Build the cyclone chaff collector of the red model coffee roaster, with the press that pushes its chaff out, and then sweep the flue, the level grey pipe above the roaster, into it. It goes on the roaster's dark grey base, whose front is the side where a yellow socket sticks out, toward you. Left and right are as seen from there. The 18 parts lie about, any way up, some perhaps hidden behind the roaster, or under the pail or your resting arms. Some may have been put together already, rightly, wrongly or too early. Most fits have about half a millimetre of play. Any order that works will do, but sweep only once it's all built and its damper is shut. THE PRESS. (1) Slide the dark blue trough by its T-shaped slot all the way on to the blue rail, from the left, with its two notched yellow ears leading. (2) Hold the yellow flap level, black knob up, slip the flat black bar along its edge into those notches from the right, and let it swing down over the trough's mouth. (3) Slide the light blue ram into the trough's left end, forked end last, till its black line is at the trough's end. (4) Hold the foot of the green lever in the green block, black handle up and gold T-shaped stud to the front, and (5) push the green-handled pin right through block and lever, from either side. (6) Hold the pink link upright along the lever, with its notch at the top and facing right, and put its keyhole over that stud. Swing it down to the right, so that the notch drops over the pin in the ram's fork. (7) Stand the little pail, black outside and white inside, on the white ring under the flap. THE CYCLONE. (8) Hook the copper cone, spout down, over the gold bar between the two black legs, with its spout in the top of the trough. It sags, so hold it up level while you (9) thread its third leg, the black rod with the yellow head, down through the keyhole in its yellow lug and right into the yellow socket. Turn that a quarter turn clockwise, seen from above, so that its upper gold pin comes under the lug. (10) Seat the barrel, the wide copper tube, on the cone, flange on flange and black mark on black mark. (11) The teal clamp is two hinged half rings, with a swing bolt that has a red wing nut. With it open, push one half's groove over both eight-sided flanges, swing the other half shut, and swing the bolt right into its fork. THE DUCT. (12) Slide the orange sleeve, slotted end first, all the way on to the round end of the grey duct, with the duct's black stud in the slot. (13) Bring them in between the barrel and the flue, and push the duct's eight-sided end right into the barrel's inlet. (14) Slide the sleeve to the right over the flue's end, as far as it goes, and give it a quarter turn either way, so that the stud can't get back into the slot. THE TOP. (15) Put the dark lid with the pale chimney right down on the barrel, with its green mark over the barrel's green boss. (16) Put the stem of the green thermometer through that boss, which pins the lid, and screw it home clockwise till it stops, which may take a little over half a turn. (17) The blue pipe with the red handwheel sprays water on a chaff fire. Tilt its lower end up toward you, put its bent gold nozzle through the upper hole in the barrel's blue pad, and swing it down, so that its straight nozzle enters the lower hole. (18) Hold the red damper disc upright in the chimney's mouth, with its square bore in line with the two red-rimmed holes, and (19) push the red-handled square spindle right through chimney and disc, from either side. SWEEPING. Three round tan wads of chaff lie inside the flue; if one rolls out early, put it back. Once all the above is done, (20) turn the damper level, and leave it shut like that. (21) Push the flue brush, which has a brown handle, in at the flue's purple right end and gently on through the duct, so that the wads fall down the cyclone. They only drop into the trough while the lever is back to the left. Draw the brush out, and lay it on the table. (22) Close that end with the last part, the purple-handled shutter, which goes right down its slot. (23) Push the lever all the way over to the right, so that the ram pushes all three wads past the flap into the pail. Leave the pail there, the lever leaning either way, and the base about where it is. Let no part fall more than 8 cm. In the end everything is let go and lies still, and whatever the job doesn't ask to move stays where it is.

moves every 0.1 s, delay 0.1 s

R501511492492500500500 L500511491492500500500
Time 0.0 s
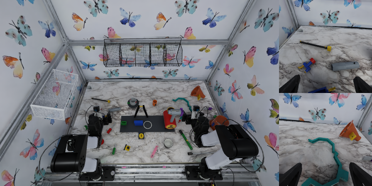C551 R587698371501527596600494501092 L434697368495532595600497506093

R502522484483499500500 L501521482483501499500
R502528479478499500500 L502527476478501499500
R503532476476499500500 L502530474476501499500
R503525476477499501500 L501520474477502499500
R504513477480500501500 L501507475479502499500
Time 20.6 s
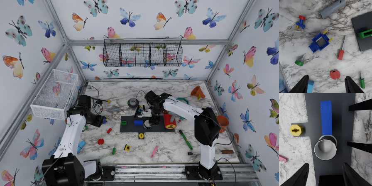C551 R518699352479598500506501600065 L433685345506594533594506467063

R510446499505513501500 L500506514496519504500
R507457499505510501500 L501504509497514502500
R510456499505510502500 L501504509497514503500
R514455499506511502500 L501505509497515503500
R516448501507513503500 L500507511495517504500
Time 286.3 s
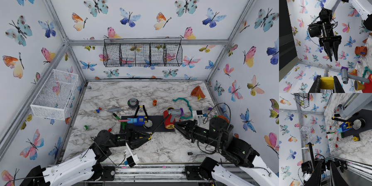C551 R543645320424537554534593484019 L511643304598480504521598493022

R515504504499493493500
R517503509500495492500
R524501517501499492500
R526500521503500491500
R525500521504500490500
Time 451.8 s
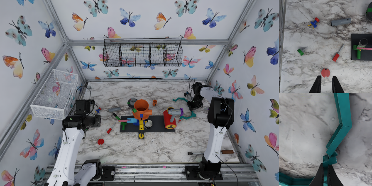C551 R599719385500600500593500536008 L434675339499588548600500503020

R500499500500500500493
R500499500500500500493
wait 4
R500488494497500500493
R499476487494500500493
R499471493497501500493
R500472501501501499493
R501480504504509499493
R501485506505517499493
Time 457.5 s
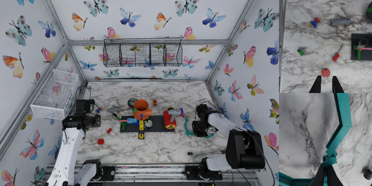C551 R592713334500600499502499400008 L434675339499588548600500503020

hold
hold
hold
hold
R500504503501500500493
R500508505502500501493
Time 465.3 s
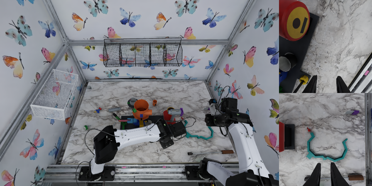C551 R600676342499589546600500501021 L538694320519595524543515411035

R500495502 L536515512502490493500
L535517513501489493500
L535517514501488492500
L541519517502487491500
L530516513501490494500
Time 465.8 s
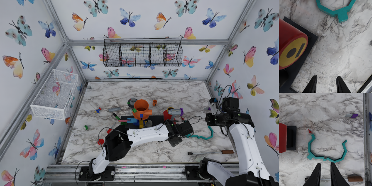C551 R600674342499588547600501501021 L551699325524593528553511416035

L530517512501490494500
L533516511501489493500
L536516512501489492500
L534518509500489493500
L528516506500490494500
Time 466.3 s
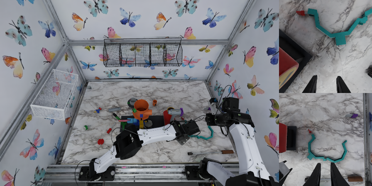C551 R600674342499588547600501501021 L564705329529590531563506423035

L524513505500491495500
L519510504500493496500
L516509503501494497500
L513510502501495498500
L512511501501496498500
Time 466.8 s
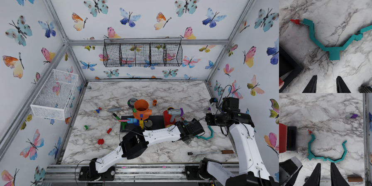C551 R600674342499588547600500501021 L572707331533588534569501428035

L511511501500496499500
L511511501500496499500
L511510502500496499500
L506511500
L502512499
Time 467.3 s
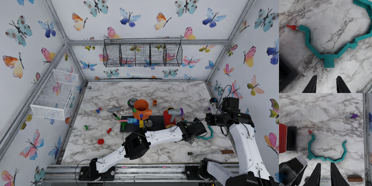C551 R600674342499588547600500501021 L577707332536587535572498430035

L499512499
L498512499501499503500
L498512499
L498512499
L499512499
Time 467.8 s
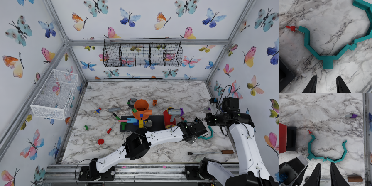C551 R600674342499588547600500501021 L578707332536586535572498431035

L499510500
L499505501
hold
L500496501
L500496501
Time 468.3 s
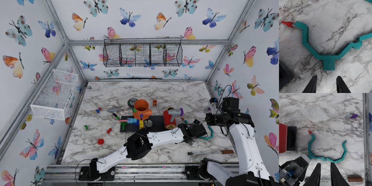C551 R600674342499588547600500501021 L577711332533587536573500431035

L500496500
L500496500
L500496500
L500496500
L500496500
L500496500
L500496500
L500496500
L500497500
L500497500
L500497500
L500497500
L500497500
L500497500
L502499501500499499500
L504501501500499498500
L506503501
L508505502500499497500
L509507502500499497500
L509510503
L508513504
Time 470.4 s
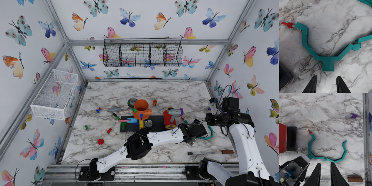C551 R600674342499588547600500501021 L578711332534587536574499432035

L507516505
L506518505
L506521505
L507524505499500502500
L507526506
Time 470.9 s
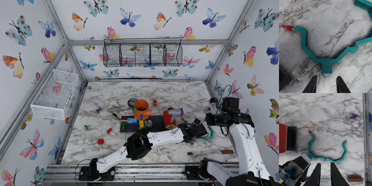C551 R600674342499588547600500501021 L580710332537585537574498432035

L504528506499500503500
L499530504498500505500
L498529504498500505500
L498528504498500504500
L497527504498500504500
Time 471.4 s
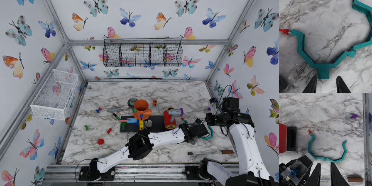C551 R600674342499588547600500501021 L582711333538585537574497432035

L497525504499500504500
L497526503499500504500
L497526503498500504500
L498523503499500504500
L498517502
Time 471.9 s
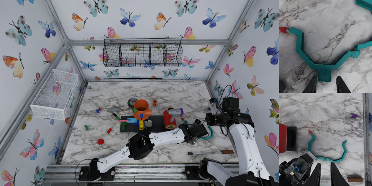C551 R600674342499588547600500501021 L581715333536586537574498433035

L501505501
L503494500
L503493500
L503494499
L502495499
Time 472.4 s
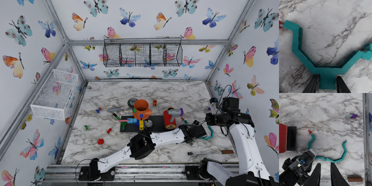C551 R600674342499588547600500501021 L581719334534587536574499433035

L501497499
hold
hold
hold
L500499499499500500478
L500499499499500500478
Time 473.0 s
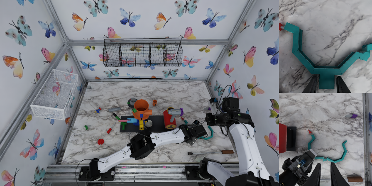C551 R600674342499588547600500501021 L581718334534587536574499433029

L500499499500500500489
L500499499500500500491
L500499500500500500491
L500499500500500500491
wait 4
R509498501500504500500
R519495503500508500500
R530492505500512500500
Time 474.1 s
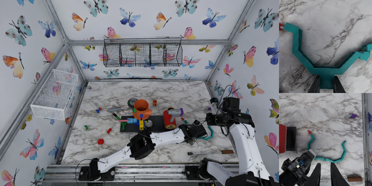C551 R601674342500588548600500499021 L581718334534587536574499432023

R535492507499514500500
R534494507498514501500
R532495506498514501500
R520498503498509501500
R509502500498505501500
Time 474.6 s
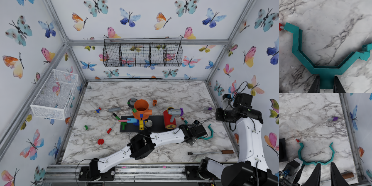C551 R615669345510587549598499480021 L581718334534587536574499432023

R501504498497502502500 L493492498499500503490
R499505498497501502500 L486484495498500507490
R499505498497501502500 L488477495498501506490
R499505498497501502500 L492474496499502503490
R499505498 L490474495500507504490
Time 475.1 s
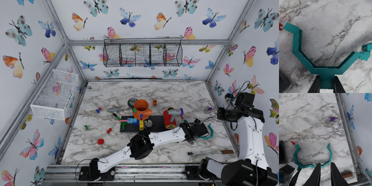C551 R617669346511587548598500478021 L580712333532588535574500432023

R500503499 L486471493501512505490
L485458492502517504490
L486445492503519502490
L486440493503520501490
L484445494503520502490
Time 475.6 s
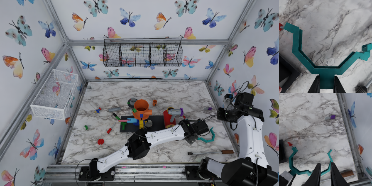C551 R617670345510588546597500477021 L576703330532590530562505421023

L481451493502520502490
L481452492502521502490
L480450491501522500490
L478450490500523499490
L477451489498523497490
